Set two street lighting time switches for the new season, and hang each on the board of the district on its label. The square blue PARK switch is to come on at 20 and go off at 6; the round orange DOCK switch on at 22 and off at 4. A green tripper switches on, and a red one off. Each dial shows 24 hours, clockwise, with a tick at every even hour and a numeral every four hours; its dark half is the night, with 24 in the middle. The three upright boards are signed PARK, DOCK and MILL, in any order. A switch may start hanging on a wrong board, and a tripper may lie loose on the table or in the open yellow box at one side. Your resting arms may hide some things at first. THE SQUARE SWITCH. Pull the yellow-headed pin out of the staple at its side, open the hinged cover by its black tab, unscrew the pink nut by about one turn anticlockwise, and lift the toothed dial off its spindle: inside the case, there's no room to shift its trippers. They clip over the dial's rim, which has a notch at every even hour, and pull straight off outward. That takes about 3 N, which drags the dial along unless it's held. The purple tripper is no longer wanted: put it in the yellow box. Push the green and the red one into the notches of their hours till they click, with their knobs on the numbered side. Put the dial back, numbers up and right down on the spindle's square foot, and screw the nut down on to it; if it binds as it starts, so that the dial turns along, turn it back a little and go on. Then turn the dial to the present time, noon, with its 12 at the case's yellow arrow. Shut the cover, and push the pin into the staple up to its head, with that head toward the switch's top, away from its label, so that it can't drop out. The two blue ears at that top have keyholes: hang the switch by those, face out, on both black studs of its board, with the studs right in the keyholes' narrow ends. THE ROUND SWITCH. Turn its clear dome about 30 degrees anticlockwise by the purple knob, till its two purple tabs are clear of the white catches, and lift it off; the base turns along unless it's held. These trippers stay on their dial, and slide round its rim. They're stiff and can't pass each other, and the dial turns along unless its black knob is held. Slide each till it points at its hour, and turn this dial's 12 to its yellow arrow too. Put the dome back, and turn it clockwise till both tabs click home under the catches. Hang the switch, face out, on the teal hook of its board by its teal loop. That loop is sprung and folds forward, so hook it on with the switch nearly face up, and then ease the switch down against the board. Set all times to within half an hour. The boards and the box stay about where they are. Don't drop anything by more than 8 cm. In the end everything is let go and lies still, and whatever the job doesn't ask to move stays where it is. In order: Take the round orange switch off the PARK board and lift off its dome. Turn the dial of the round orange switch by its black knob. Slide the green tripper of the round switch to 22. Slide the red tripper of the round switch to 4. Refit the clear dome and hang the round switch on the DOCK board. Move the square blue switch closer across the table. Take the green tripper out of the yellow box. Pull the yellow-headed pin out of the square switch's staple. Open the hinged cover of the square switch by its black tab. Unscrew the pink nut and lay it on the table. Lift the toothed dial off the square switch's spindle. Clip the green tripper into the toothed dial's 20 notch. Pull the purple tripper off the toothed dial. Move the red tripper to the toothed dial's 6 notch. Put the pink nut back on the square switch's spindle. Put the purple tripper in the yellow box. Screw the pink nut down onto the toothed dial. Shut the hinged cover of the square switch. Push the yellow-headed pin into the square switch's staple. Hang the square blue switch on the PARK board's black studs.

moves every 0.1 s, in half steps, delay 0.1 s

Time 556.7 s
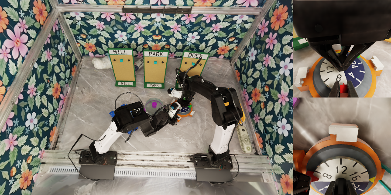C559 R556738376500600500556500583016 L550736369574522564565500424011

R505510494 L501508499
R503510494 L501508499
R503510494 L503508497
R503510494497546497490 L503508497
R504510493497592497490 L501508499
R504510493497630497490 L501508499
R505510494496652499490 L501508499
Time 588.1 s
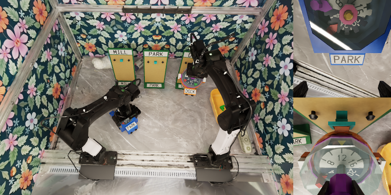C559 R564686395506592538599500485030 L476721342508599486582502557092

R500488511
R500490511
R500490511
R500490511
R500490511
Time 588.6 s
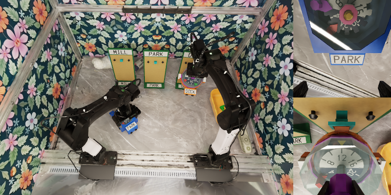C559 R564686395506593537599500485030 L476721342508599486582502557092

R500490511
R500490511
R500492511
R500492508
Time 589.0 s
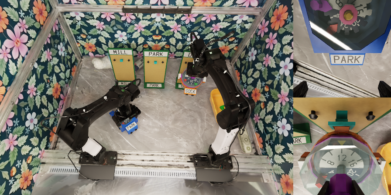C559 R564685395506593537599500485030 L476721342508599486582502557092

R499492507
R499492507
R499492507
R499494507
hold
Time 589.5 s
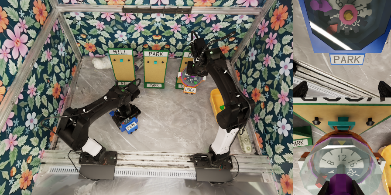C559 R564684397505592540599501485030 L476721342508599486582502557092

R503506491
R504504493
R504506493
R504504493
R503504494
R503504494
R503504494
R503504494
R503504494
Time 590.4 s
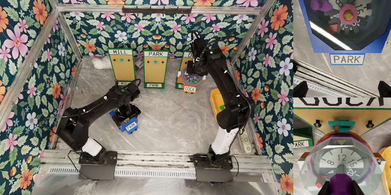C559 R564684397505591540599501485030 L476721342508599486582502557092

R501504493
R500504494
R500504494
R500504494
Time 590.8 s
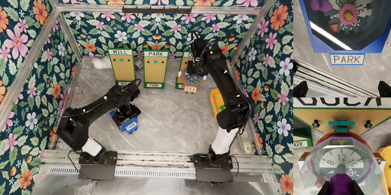C559 R564684397506591540599500485030 L476721342508599486582502557092

R498504496
R498510496
R499514499
R500518500
R499514504
R499518501
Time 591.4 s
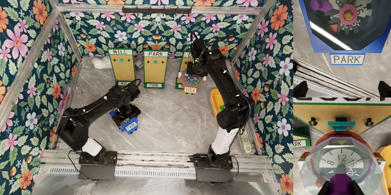C559 R564687397507592539599499485030 L476721342508599486582502557092

R497510503
R497506497
R498504496
R497504494
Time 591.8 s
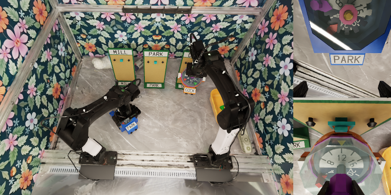C559 R564688398507591540599500484030 L476721342508599486582502557092

R497504494
R497502494
R497502494
R498502493
R500502494
R498502496
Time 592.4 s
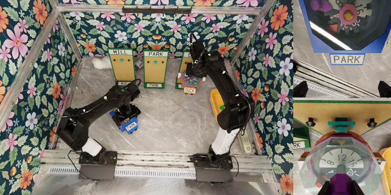C559 R564688398507591540599500484030 L476721342508599486582502557092

R497502494
R498502496
R500502494
R500502494
R500502494
R501502496
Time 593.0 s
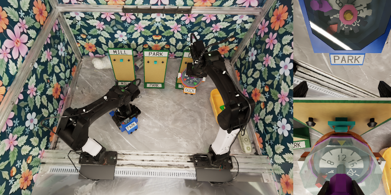C559 R564688398506591540599500485030 L476721342508599486582502557092

R500502497
R500502497
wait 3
R498510496513500498490
R497518494527500495490
R496526496539502493490
R497530506545504490490
R498532517548504490490
